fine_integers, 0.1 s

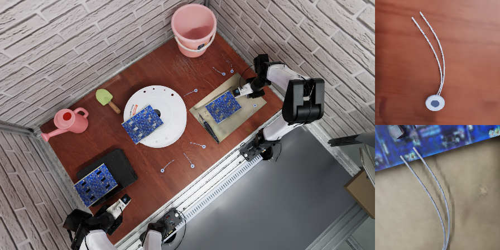R 229 -448 19, 2 8 -100, 93 -36 -1, 24. L 179 418 57, 1 0 -100, -98 -18 -1, 36. Camera 145 41 918, 17 -14 -98, -63 -78 0
22897,-44783,1878,-25459,-17373,-924,2404,17922,41794,5683,-24121,20018,-24,3570

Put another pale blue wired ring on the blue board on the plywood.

22847,-44754,3350,-25445,-17359,-911,2332,17922,41794,5683,-24104,20040,-23,3550
